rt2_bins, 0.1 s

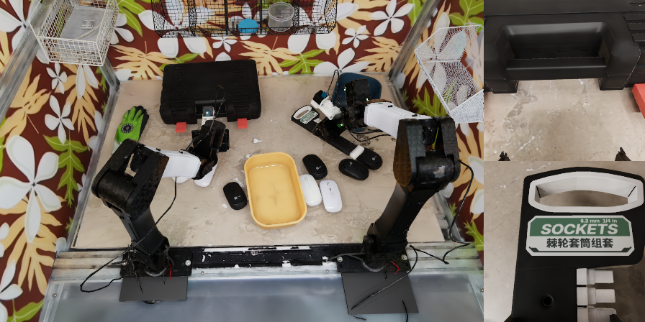R 420 -214 71, 41 40 -82, 66 -75 -4, 56. L 408 154 81, 87 3 -50, 2 -100 -2, 64. Camera -186 44 869, 52 1 -86, -2 -100 -2

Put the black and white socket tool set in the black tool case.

0 120 122 131 128 128 136 153 128 128 127 128 128 128 83
